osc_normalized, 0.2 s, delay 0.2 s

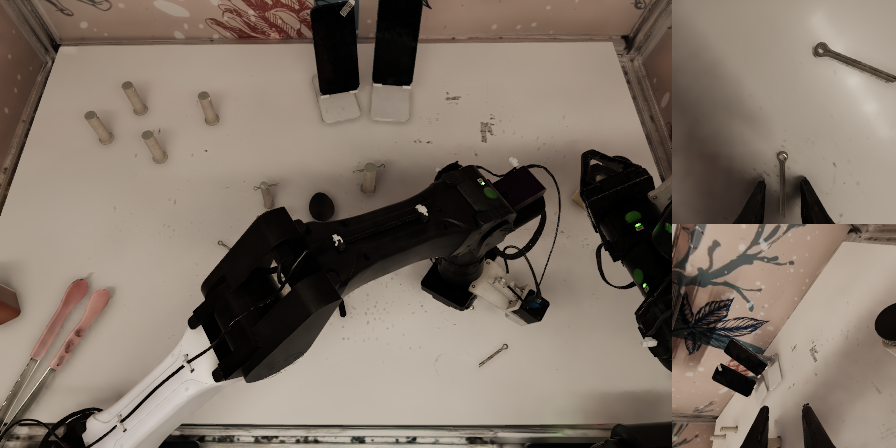R 343 -286 192, 95 5 -30, -23 -55 -80, 25. L 233 -146 14, -13 -18 -98, -81 59 0, 24. Camera 9 30 700, 44 1 -90, 1 -100 -1

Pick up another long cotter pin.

[0.000, 0.000, 0.000, 0.000, 0.000, 0.000, 0.45, -0.004, -0.007, 0.080, -0.011, -0.003, 0.000, 1.00]
